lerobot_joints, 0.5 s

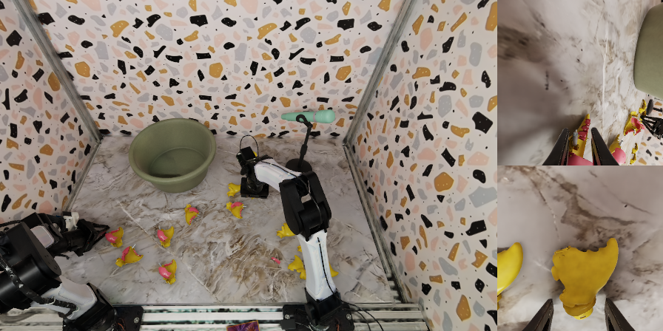R joints 25 125 93 -47 6 29, 420 -132 18, 22 -3 -97, -9 -100 1, 49. L joints 43 86 34 -24 44 -11, 260 386 34, 61 -39 -69, 49 -49 72, 21. Camera -161 -72 876, 65 -4 -76, -2 -100 3
{"right_j1.pos": 25.1, "right_j2.pos": 124.9, "right_j3.pos": 92.5, "right_j4.pos": -47.1, "right_j5.pos": 6.4, "right_j6.pos": 29.4, "right_grip.pos": 53, "left_j1.pos": 43.5, "left_j2.pos": 86.2, "left_j3.pos": 33.6, "left_j4.pos": -23.8, "left_j5.pos": 44.0, "left_j6.pos": -11.0, "left_grip.pos": 22}

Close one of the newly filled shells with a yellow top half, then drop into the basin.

{"right_j1.pos": 25.1, "right_j2.pos": 124.9, "right_j3.pos": 92.5, "right_j4.pos": -47.1, "right_j5.pos": 6.4, "right_j6.pos": 29.4, "right_grip.pos": 54, "left_j1.pos": 43.1, "left_j2.pos": 86.5, "left_j3.pos": 33.5, "left_j4.pos": -21.9, "left_j5.pos": 41.5, "left_j6.pos": -12.5, "left_grip.pos": 21}
